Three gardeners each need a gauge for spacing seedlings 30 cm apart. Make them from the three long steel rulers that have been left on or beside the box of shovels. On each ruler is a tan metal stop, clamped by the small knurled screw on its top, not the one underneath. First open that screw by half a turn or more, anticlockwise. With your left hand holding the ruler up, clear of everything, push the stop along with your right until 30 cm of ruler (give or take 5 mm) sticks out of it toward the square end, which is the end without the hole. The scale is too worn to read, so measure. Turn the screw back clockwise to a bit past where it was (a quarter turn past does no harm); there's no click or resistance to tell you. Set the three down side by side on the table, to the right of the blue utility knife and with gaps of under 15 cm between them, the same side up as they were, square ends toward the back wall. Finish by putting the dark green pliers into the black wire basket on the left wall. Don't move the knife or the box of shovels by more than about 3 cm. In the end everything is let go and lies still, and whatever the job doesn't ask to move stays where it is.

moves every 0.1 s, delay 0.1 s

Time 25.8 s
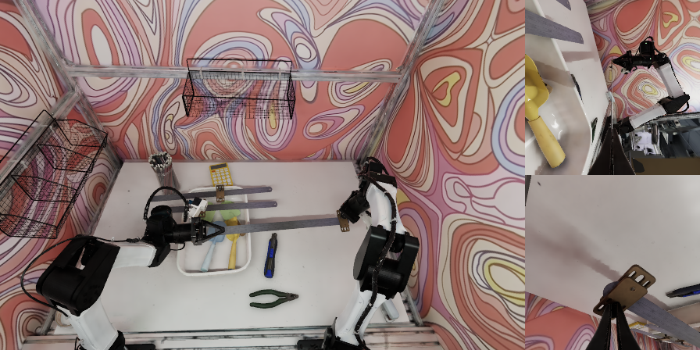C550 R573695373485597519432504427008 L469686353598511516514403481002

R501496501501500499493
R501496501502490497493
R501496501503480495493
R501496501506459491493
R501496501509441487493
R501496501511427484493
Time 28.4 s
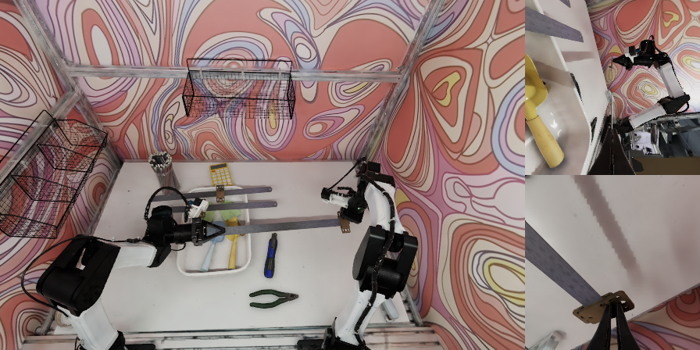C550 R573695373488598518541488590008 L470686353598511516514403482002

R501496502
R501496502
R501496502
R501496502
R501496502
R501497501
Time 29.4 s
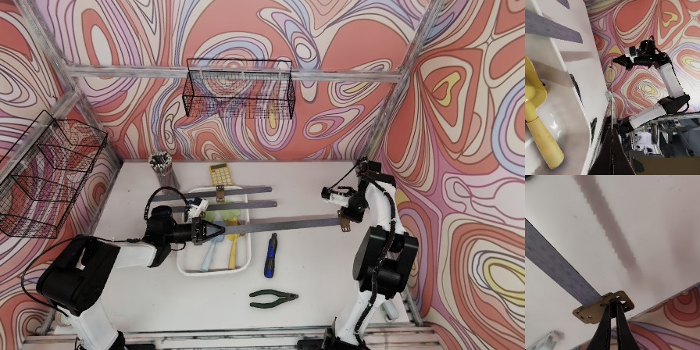C550 R573694373487597520540487591008 L470686353598510516513403481002

R501500500500500500514
R501499500500500500510
R501498499500500500507
R497499498 L502501499
R495498498498501501500 L503500498
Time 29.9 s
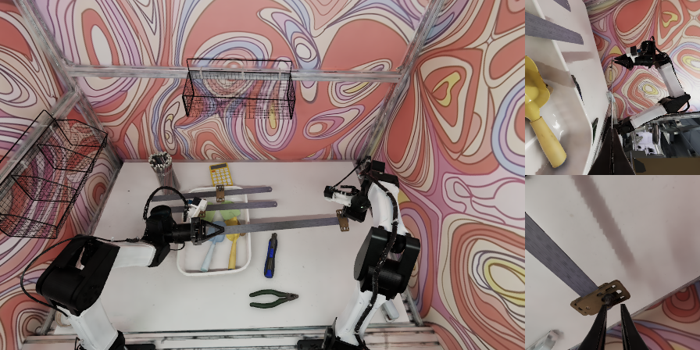C550 R574693374487597521542486590018 L469686353598511516514403480002

R495495497498504501500 L503500499
R495495499496519504540 L503500499
R495498499493532508540
R494501500491546511529
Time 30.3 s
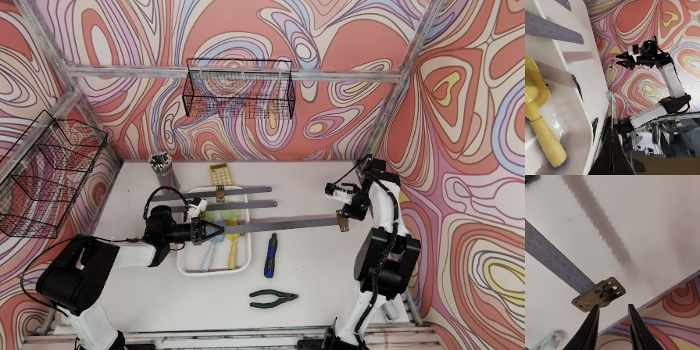C550 R575691374487597523550487585045 L469686353598511516514403480002

R494505501489555514508
R493510500488554514500
R493513500489550513500
R493517500490541511500
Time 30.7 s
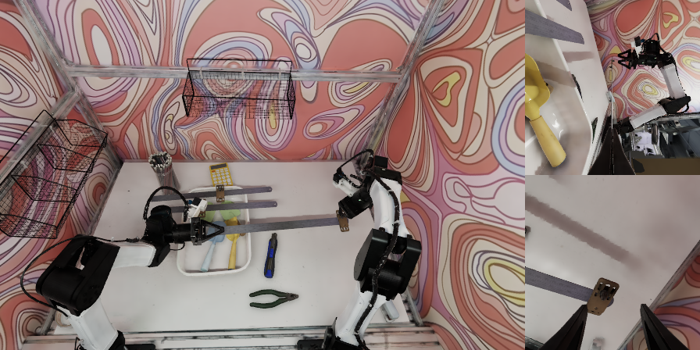C550 R575688375488596524585498552063 L469686353598511516514403481002

R493520499490535510500
R493523500492524507500
R493527500492515505500
R492530500493508504500
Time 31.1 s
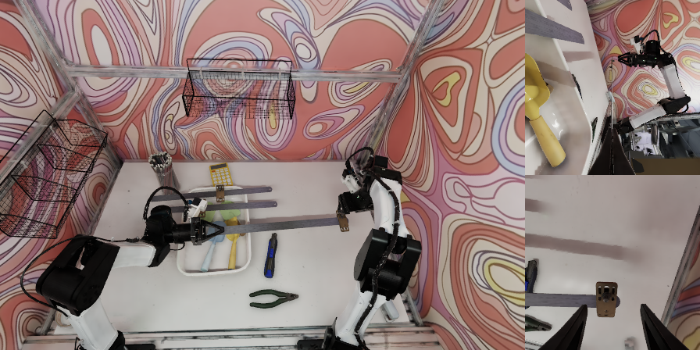C550 R575688375488596524598507521063 L469686353598511516514403481002

R492532501494504503500
R492531501494501502500
R492529501494500502500
R492526501495499501500
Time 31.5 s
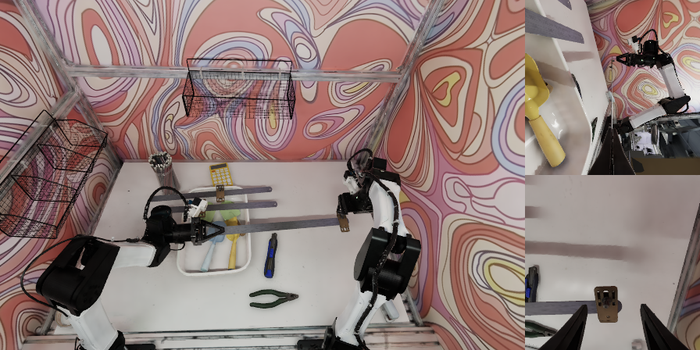C550 R575690376488596524599509515063 L469686353598511516514403481002

R491525500494499501500
R491525499494498501500
R491524499494498501500
R493521498495498501500
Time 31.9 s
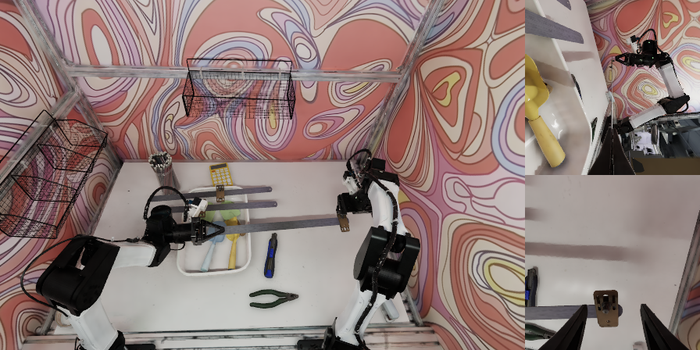C550 R574692376488596523598509515063 L469686353598511516514403481002

R496513498496499500500
R500504500
hold
hold
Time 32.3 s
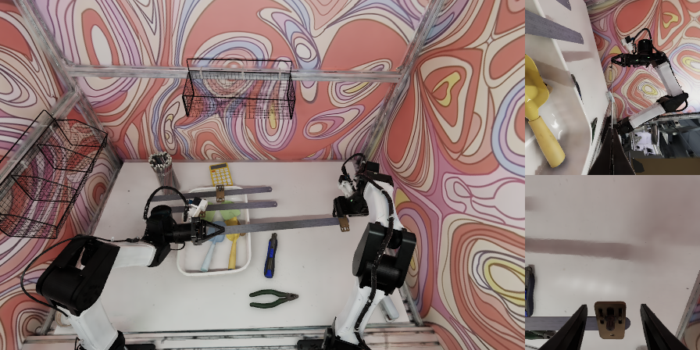C550 R573697375486597519598511515063 L469686353598511516514403481002

hold
hold
hold
hold
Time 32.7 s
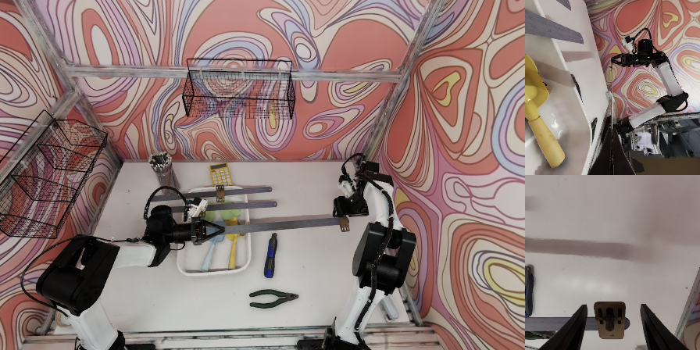C550 R573697375487597519598510515063 L469686353598511516514403481002

hold
hold
hold
hold
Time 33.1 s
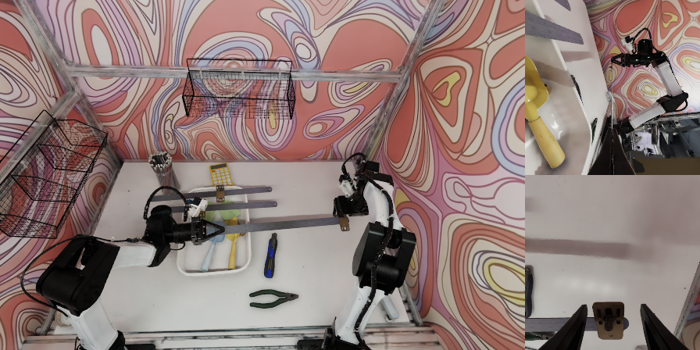C550 R573697376487597519598510515063 L469686353598511516514403481002

hold
R499500500501500501462
R500499500501500501462
R499500499500500501479
R503501499500500499494
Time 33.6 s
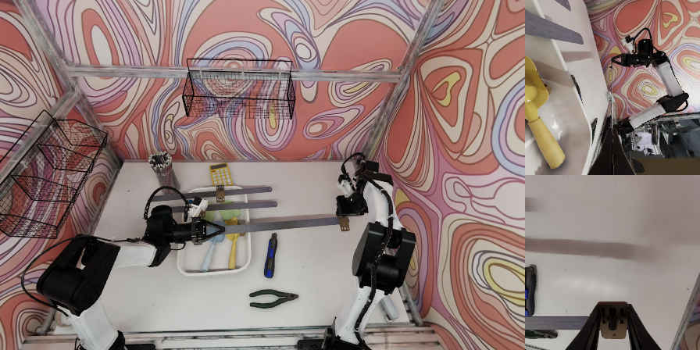C550 R572697376486597519598511516032 L470686353598511516514403481002

R496500498500500499494
R489499497500500499494
R474498495500500499504
R459496493
R450491491 L500498499
R448486491503500498500 L500496499
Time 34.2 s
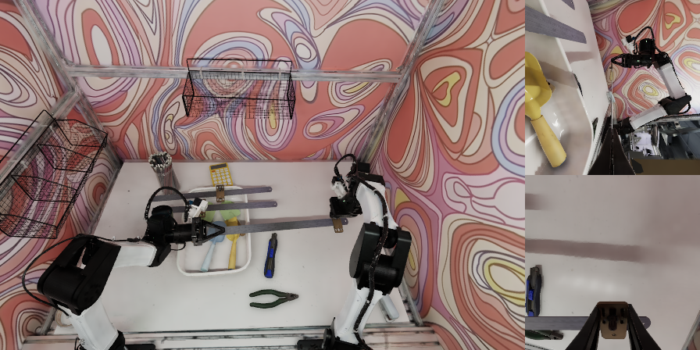C550 R565698375485597517598512516032 L469687354598512517514403483002

R449486490503500498500 L500496499
R450487489 L500496499
R456489489 L500497499
R462491490 L500498498
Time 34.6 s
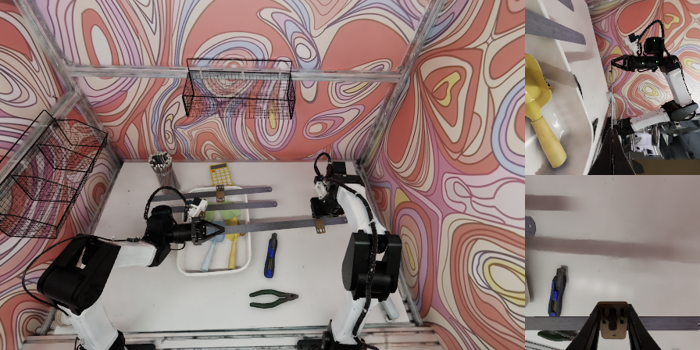C550 R548695373486597519598511516032 L469687354598511517514403482002

R474493491 L500498498
R483494493 L500498498
R491495494 L500498498
R495495494 L500498498
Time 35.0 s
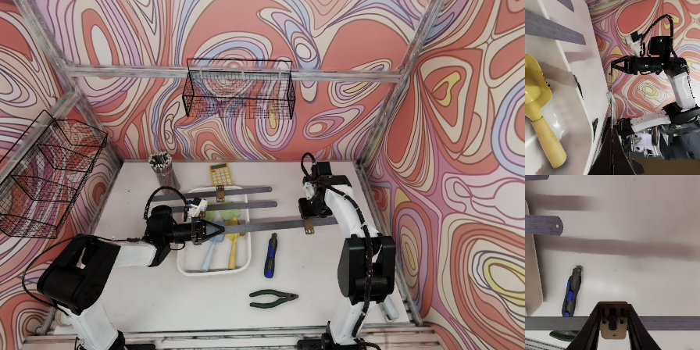C550 R539694371486597519598511516032 L469687354598511517514403482002

R497495494 L500498498
R498496494 L500498498
R498496495 L500498498
R498496495 L500498498
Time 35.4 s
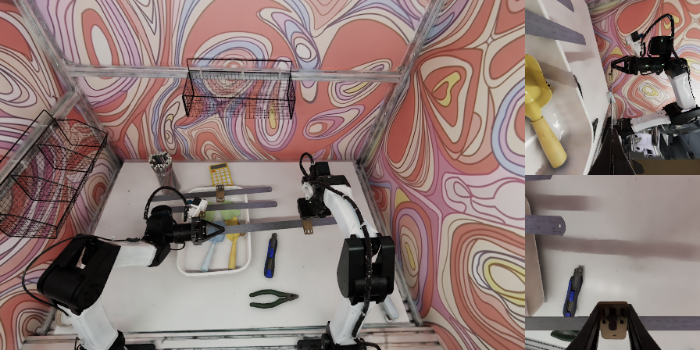C550 R539694371486597519598511516032 L469687354598511517514403482002

R499496496 L500498499
R500497497
hold
hold
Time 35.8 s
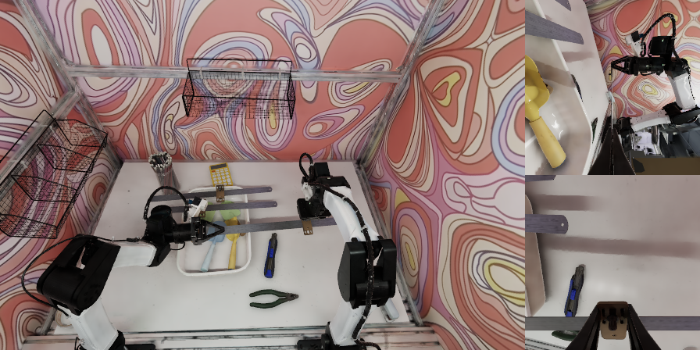C550 R538693370486597520598510516032 L469686353598510516514403481002

hold
hold
R500501500500499499527
R500500500500499499527
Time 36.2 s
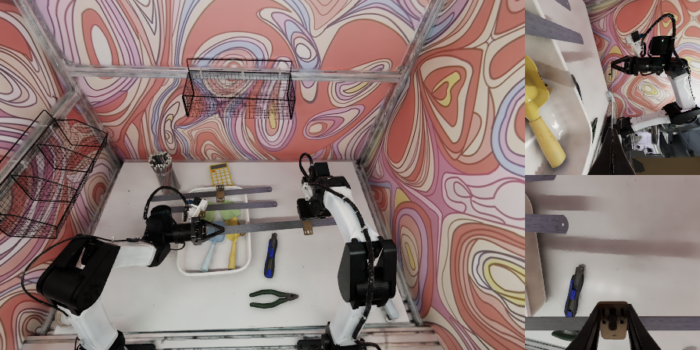C550 R538693370487597520598510516036 L469686353598510516513403480002

R500500500499500500517
L500503502
R500497499 L500504502
R500494500 L500504502
R502488499 L500504502
R502482497 L500504502
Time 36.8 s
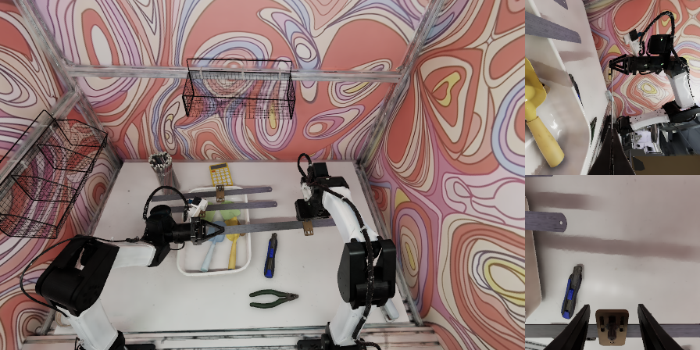C550 R538693370489597520598508517057 L469685353598510515513403480002

R503480497502491500500 L500503502
R502479497503481498500 L500503501
R502483496506461493500 L500503501
R501485498509444490500 L500503500
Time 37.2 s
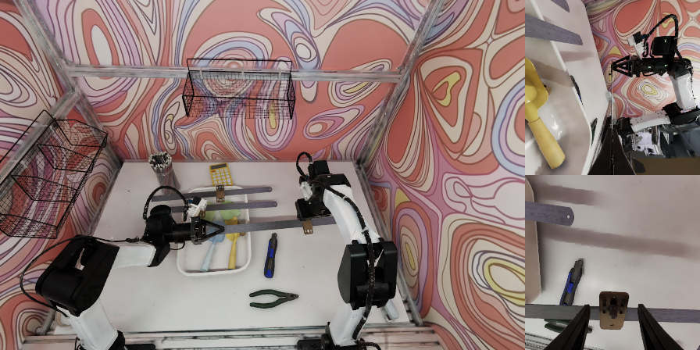C550 R539690368489598519596505529057 L469686354598510517514403480002

R501488498510431487500 L500503499
R501490499511424485500 L500503499
R501492499511420484500 L500503499
R501492499512418484500 L500503499
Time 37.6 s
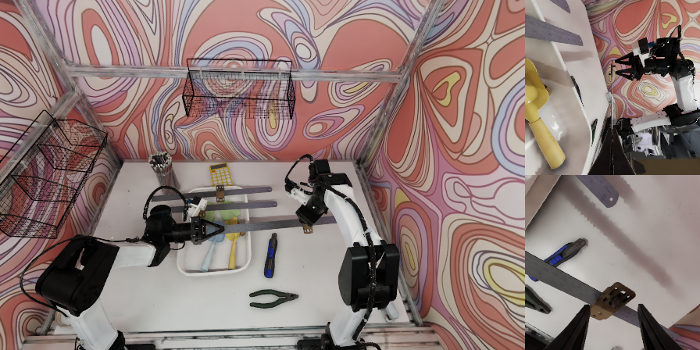C550 R539688368489598519560491580057 L469686354598510517514403480002

R501492498512418484500 L500502499
R500493498512418484500 L500503499
R500498498509431486475 L500503499
R500503499507444489475 L500502499
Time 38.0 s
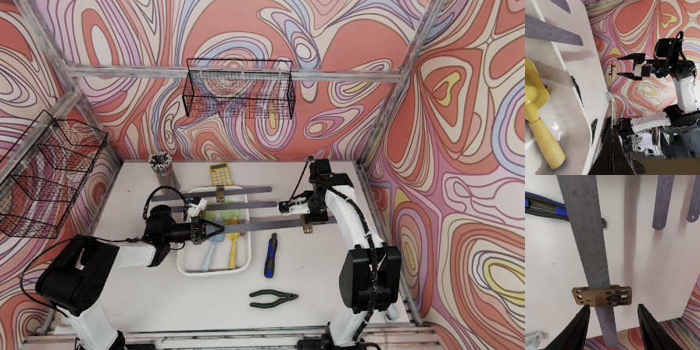C550 R539687367489597521484477596052 L469686354598510517514403480002

R500507500505464493486 L500502499
R500509501503480497500
R499507502502490499500
R500505503502496500500
